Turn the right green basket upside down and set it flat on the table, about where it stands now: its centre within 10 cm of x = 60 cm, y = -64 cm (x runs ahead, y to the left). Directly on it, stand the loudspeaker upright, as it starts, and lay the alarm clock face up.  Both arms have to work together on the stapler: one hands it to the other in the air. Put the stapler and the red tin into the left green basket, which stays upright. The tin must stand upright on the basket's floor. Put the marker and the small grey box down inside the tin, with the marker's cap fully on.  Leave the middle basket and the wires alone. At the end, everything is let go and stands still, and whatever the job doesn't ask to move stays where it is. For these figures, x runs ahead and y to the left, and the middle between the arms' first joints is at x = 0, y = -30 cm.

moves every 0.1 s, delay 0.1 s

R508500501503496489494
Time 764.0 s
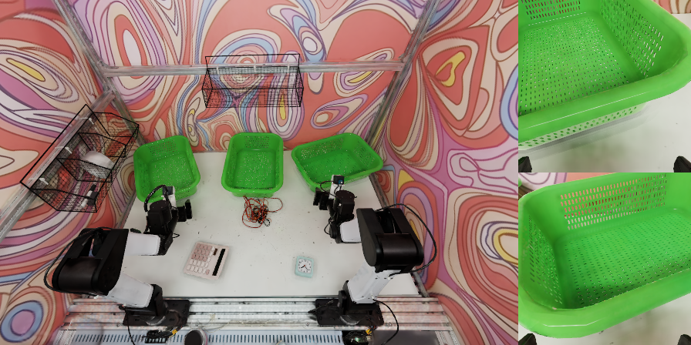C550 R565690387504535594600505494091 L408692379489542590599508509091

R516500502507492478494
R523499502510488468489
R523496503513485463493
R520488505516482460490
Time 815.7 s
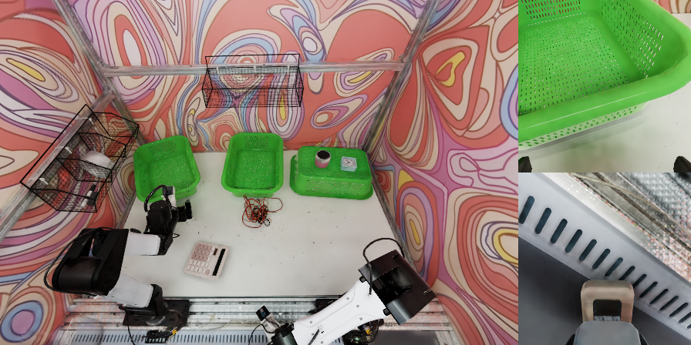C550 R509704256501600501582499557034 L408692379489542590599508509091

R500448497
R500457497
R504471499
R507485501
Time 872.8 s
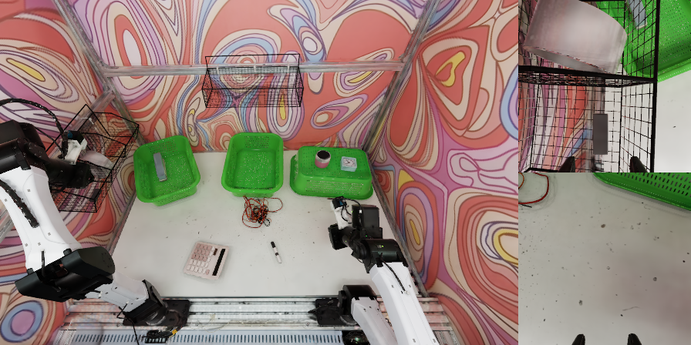C550 R556677337486577562597499523027 L366624357481585549598521500034

L488532502479506507500
L491522498485504506500
L492520498489505504500
L493519498492506502500
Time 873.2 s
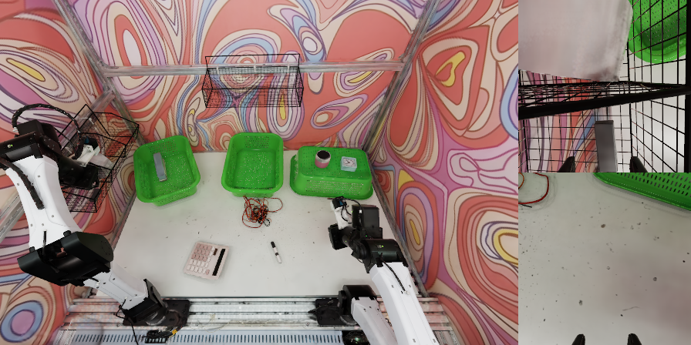C550 R556677337486577562597499523027 L363633359480591535596525491034

L493522499492507501500
L494520501493506500500
L494514501495503501500
L495510501497502501500
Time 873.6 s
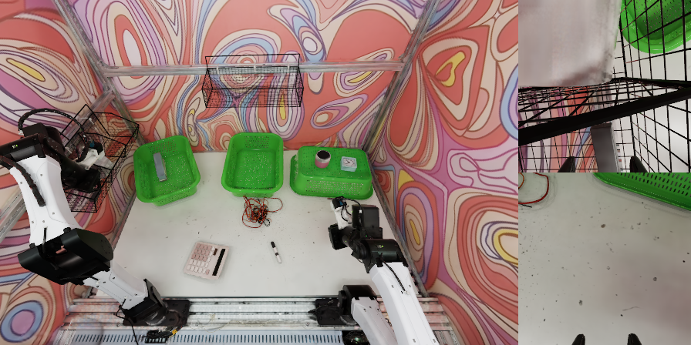C550 R556677337486577562597499523027 L363637359482593531596524484034

L496512500
L496514500
L496514500
L497510500
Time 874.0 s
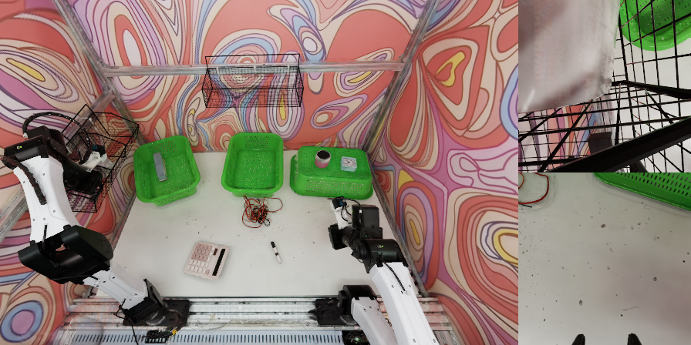C550 R556677337486577562597499523027 L362641360483594529596523482034

L497507499
L497506498501500502495
L498504498501500502495
L499501497501500502494
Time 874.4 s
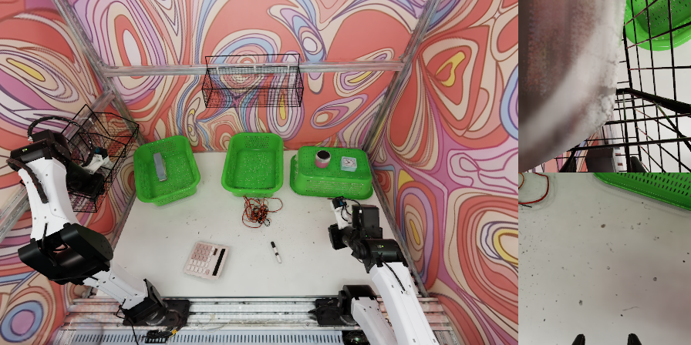C550 R556677337486577562597499523027 L361644360483594529596523482031

L500499497
L500498497
L500498496
L500498496
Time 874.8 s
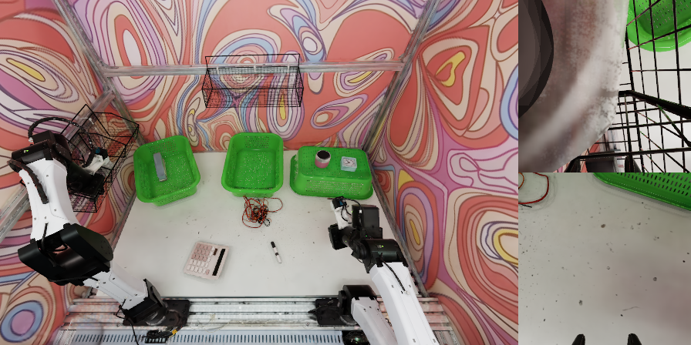C550 R556677337486577562597499523027 L361644361483594529596523482027

L501498496
L500498496
L500499498
hold
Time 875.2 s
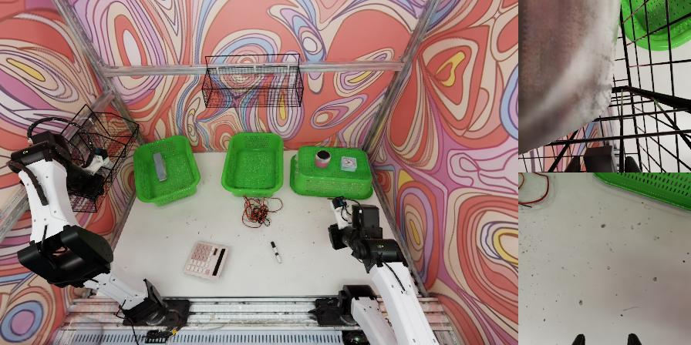C550 R556677337486577562597499523027 L362644360482594530595524482027

hold
hold
hold
hold
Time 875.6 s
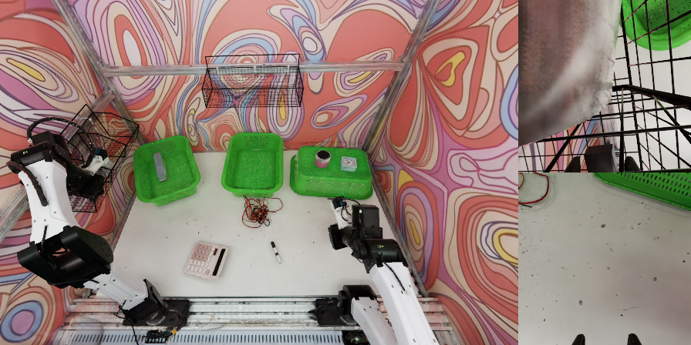C550 R556677337486577562597499523027 L361644360482594530595524482027

hold
hold
L500501500
L500503500
L500502500500500500495
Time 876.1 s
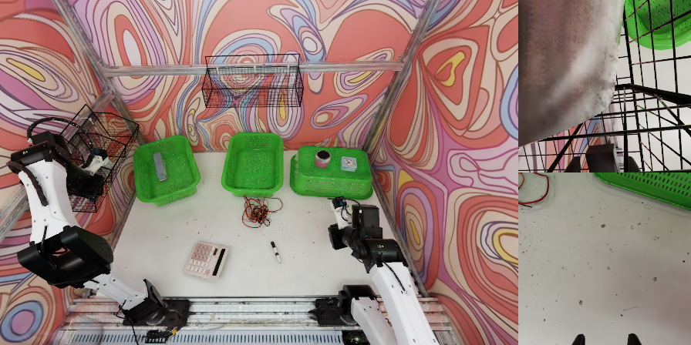C550 R556677337486577562597499523027 L361644360481594530595525482027

L500501500500500500495
L501500499500500499492
L501500499500500499492
L501500499500500499492
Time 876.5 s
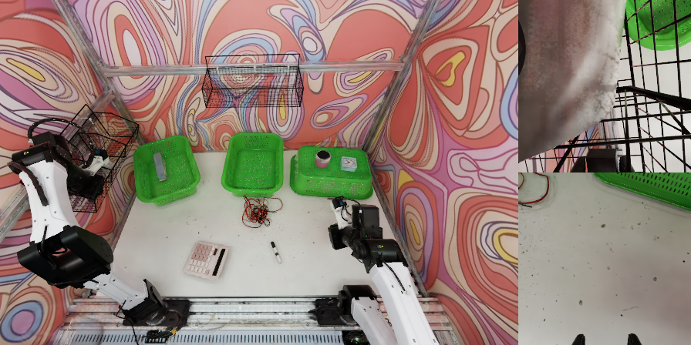C550 R556677337486577562597499523027 L361645360481594530595525482020

L501500499500500499492
L501500499500500499495
L501500499500500499495
L502490499500500500506
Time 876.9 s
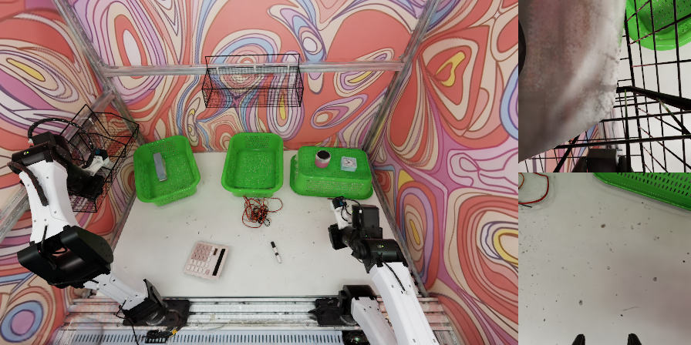C550 R556677337486577562597499523027 L361645360481594530595525482019

L503480499
L504467499503500501500
L504462501505500503500
L510464501507500502500
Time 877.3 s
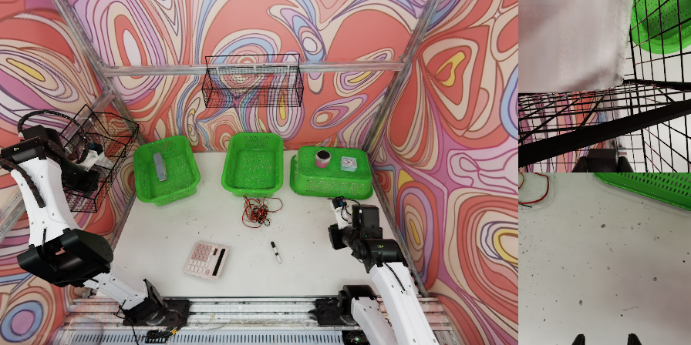C550 R556677337486577562597499523027 L361634359478591535594529484019

L515464502509500501500
L524465503512500498500
L534463504516501496500
L529474504512502496500
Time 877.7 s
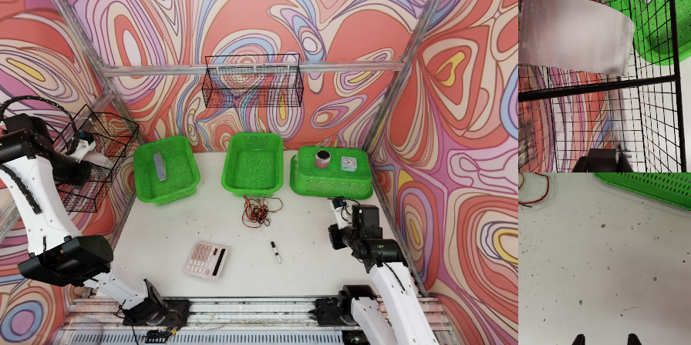C550 R556677337486577562597499523027 L365623359476587544594532487019

L520481502509501497500
L510490504505500498500
L506496506503500498500
L505497506502500498500
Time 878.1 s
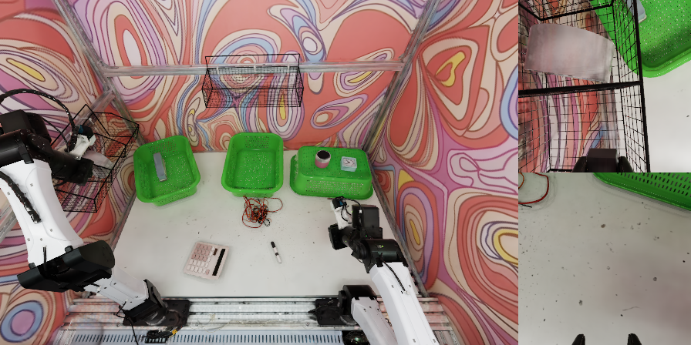C550 R556677337486577562597499523027 L369619358478584549594531489019

L505497506502501498500
L503498506
L501501505
L500503504
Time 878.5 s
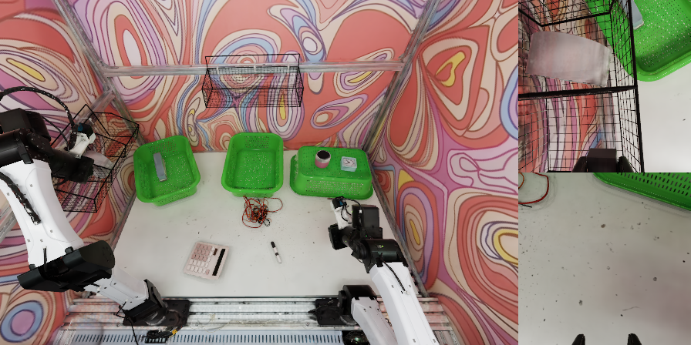C550 R556677337486577562597499523027 L370618359479583551595531489019

L499503503
L499501502
hold
hold
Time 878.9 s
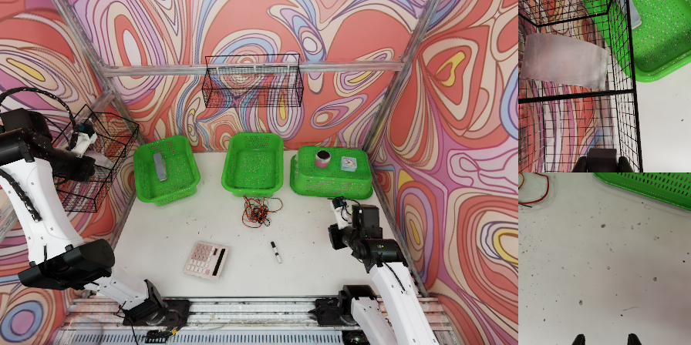C550 R556677337486577562597499523027 L370618360480584551595530489019

hold
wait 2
L528502500501500501500
L556503501
L576508502502498500500
